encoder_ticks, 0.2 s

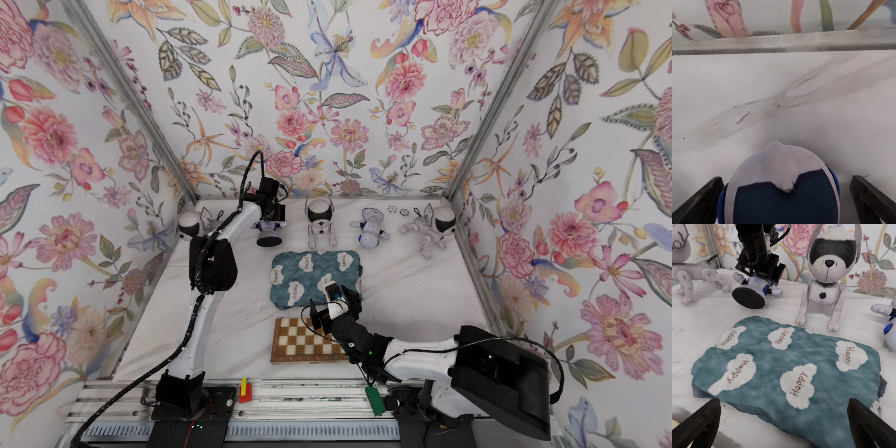R joints 63 83 21 41 36 12, 244 -35 116, 87 41 -29, 43 -90 1, 96. L joints -12 154 140 -45 -20 -11, 627 225 45, 55 24 -80, 13 -97 -20, 95. Camera -52 -59 796, 64 0 -77, 0 -100 0
2769,2987,2285,2510,2457,2183,96,1909,3799,3639,1534,1817,1929,95

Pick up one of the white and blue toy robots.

2769,2987,2285,2510,2457,2183,97,1910,3791,3627,1540,1818,1930,79
